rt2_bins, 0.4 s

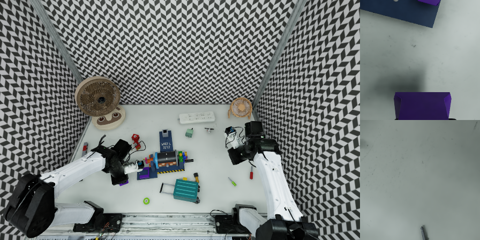R 248 -287 186, 38 18 -91, 43 -90 0, 0. L 181 227 64, 1 0 -100, -93 -38 -1, 27. Camera -114 -60 871, 64 1 -77, 1 -100 -1

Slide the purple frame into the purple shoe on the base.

0 128 128 128 128 128 128 255 172 135 137 127 128 138 218
